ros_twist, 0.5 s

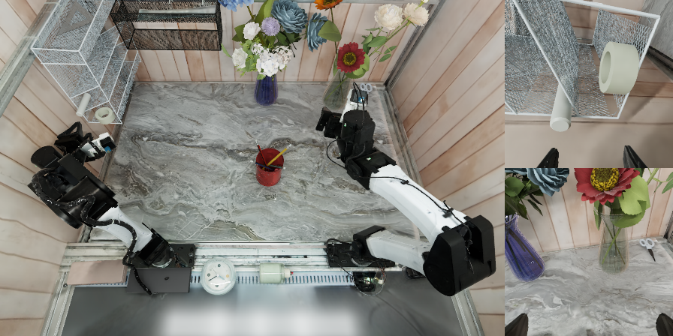R 367 -236 252, 95 -8 -30, -11 -99 -10, 94. L 357 567 183, 99 11 -10, -9 -12 -99, 48. Camera -158 26 881, 48 0 -88, 0 -100 0

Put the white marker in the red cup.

right_twist: {linear: {x: 0.000, y: 0.000, z: 0.000}, angular: {x: 0.00, y: 0.00, z: 0.00}}
right_gripper: {position: 0.094}
left_twist: {linear: {x: 0.000, y: -0.003, z: 0.000}, angular: {x: -0.01, y: 0.00, z: 0.00}}
left_gripper: {position: 0.050}
